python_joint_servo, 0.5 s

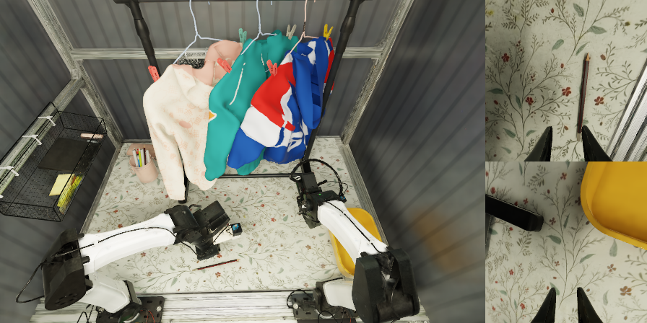R joints 10 75 49 -45 17 80, 277 -302 98, 35 -23 -91, -90 -34 -27, 21. L joints -58 86 63 -54 1 16, 160 45 102, 9 -19 -98, -96 -27 -4, 27. Camera -125 -58 889, 64 0 -77, -2 -100 -1
right.servo_j([0.172, 1.307, 0.849, -0.785, 0.305, 1.398])
right.gripper.move(0.021)
left.servo_j([-1.016, 1.504, 1.092, -0.939, 0.023, 0.286])
left.gripper.move(0.027)

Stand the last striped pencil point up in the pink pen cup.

right.gripper.move(0.022)
left.servo_j([-1.105, 1.665, 1.147, -0.911, 0.022, 0.243])
left.gripper.move(0.028)
